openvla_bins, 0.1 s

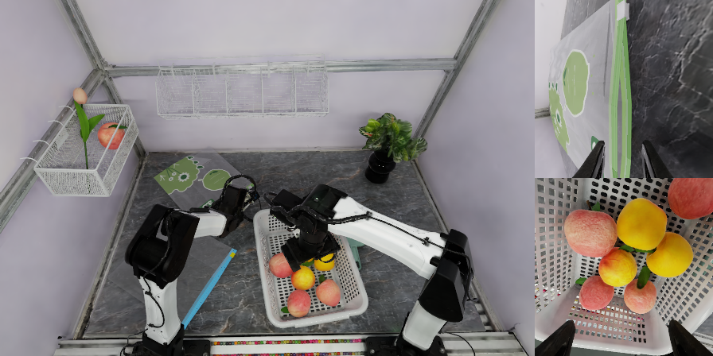R 107 210 745, 3 64 77, 90 -35 25, 85. L -144 102 1009, -20 -11 97, 48 86 19, 30. Camera 875, -1 -64 -77

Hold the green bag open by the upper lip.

128 128 128 127 127 127 242 128 128 128 128 128 128 84
